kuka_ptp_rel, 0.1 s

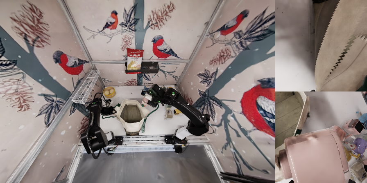R joints 53 90 111 -79 14 -16, 247 -52 330, 48 26 -84, 82 -47 32, 57. L joints 21 71 58 -73 37 18, 221 280 174, 25 -53 -81, -5 -84 54, 10. Camera -120 59 884, 65 -1 -76, -2 -100 0

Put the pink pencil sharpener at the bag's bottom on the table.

R: PTP_REL {A1 -1.66, A2 -1.92, A3 -1.09, A4 -1.04, A5 -0.36, A6 0.03}
R: GRIP(17.1)
L: GRIP(5.0)
